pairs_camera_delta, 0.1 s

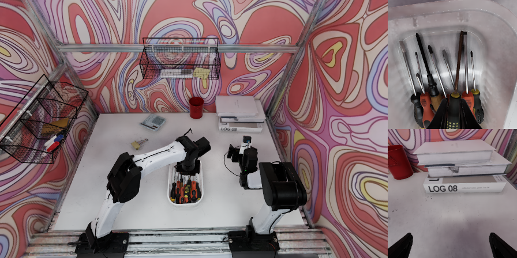R 240 93 952, 3 -51 86, 100 7 1, 92. L -23 213 882, -3 58 82, 100 8 -2, 12. Camera 883, 0 -64 -77

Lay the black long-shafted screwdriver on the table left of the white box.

R: position x=+0 y=+0 z=+0 | L: position x=+3 y=+19 z=+24 rotation rx=-2.1 ry=+3.4 rz=+2.5 grip=-1
